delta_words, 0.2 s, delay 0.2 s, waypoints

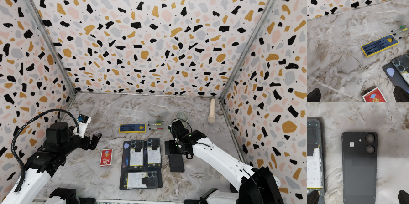R 146 732 343, -2 95 33, 100 0 5, 100. L -279 632 374, 30 55 78, 93 1 -37, 94. Camera 831, 2 74 68, 100 -3 0

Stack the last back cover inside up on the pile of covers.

done
